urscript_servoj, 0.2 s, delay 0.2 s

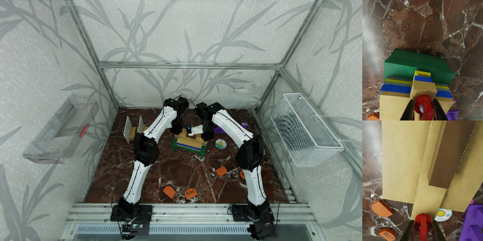R joints 32 126 125 -88 1 -55, 360 -87 150, 0 -1 -100, 100 -7 0, 21. L joints -28 135 139 -88 -1 -117, 408 81 148, 7 -4 -100, 100 -3 8, 21. Camera -115 62 886, 64 -1 -77, 0 -100 1
servoj([0.5515, 2.2050, 2.1758, -1.5430, 0.0197, -0.9614]) # right
rq_move(200) # right
servoj([-0.4801, 2.3490, 2.4194, -1.5433, -0.0231, -2.0345]) # left
rq_move(198) # left

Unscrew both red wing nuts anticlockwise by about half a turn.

servoj([0.5515, 2.2053, 2.1797, -1.5458, 0.0197, -0.9577]) # right
rq_move(130) # right
servoj([-0.4809, 2.3593, 2.4461, -1.5544, -0.0189, -2.0351]) # left
rq_move(131) # left
